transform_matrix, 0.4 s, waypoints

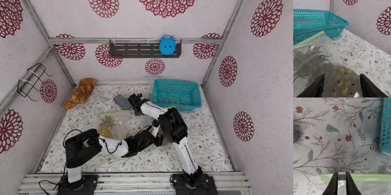R 445 -47 43, 51 -11 -85, 6 -98 17, 13. L 244 -162 122, 60 -75 -29, -73 -66 19, 61. Camera -133 -62 883, 64 -1 -76, -1 -100 0
right matrix: 0.855 0.059 0.515 0.445 0.137 -0.984 -0.113 -0.047 0.500 0.167 -0.850 0.043; gripper: 0.013
left matrix: 0.334 -0.729 0.598 0.244 -0.097 -0.658 -0.747 -0.162 0.938 0.191 -0.290 0.122; gripper: 0.061

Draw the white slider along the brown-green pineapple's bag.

right matrix: 0.866 0.069 0.496 0.423 0.148 -0.981 -0.121 -0.108 0.478 0.178 -0.860 0.063; gripper: 0.000
left matrix: 0.353 -0.741 0.571 0.221 -0.168 -0.650 -0.741 -0.151 0.920 0.165 -0.354 0.090
